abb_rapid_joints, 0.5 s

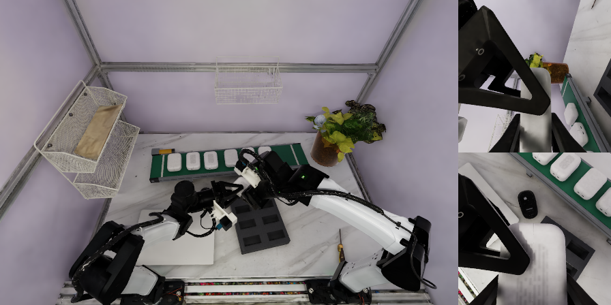R joints 48 85 81 -51 0 -1, 255 -11 231, 37 43 -82, 75 -66 0, 60. L joints -29 81 28 53 45 90, 262 22 226, 27 -96 -1, -1 0 -100, 27. Camera -119 70 887, 64 -2 -77, -2 -100 1
T_ROB_R: MoveAbsJ [48.1,85.4,81.3,-50.8,0.0,-0.6], vmax, fine, tool0;
T_ROB_R: g_MoveTo 60.1;
T_ROB_L: MoveAbsJ [-29.0,80.7,27.5,52.7,45.0,89.6], vmax, fine, tool0;
T_ROB_L: g_MoveTo 27.3;

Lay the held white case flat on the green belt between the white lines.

T_ROB_R: g_MoveTo 44.8;
T_ROB_L: MoveAbsJ [-28.6,80.4,27.5,52.3,45.5,89.8], vmax, fine, tool0;
T_ROB_L: g_MoveTo 64.9;
